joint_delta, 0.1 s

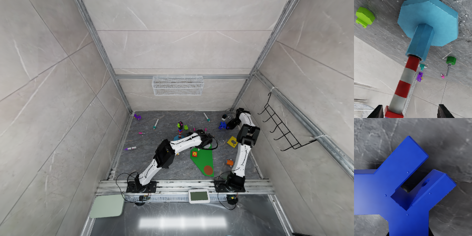R joints -20 145 128 -68 -13 -62, 494 -446 33, 16 19 -97, 67 -74 -3, 28. L joints -62 132 120 -88 -50 51, 309 -5 156, 61 45 -65, -76 55 -34, 56. Camera -122 65 910, 65 -1 -76, -1 -100 0

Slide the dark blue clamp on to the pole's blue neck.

R529380371600465537472 L498461521483543411499
